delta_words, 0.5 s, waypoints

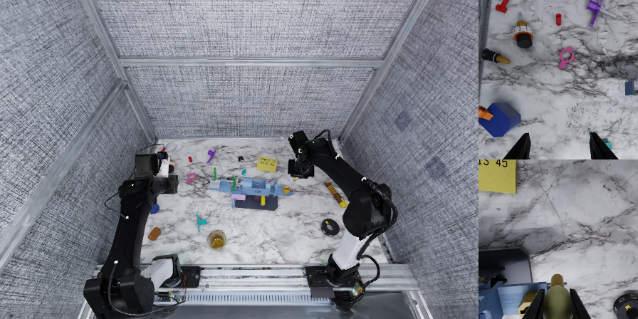R 253 722 498, 5 97 23, 99 -1 -16, 21. L -274 661 421, 0 80 59, 100 0 0, 54. Camera 878, 0 78 63, 100 0 0

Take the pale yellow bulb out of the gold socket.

R right 58 down 61 away 82 ccw 1 tipright 1 close 12 L right 0 open 1
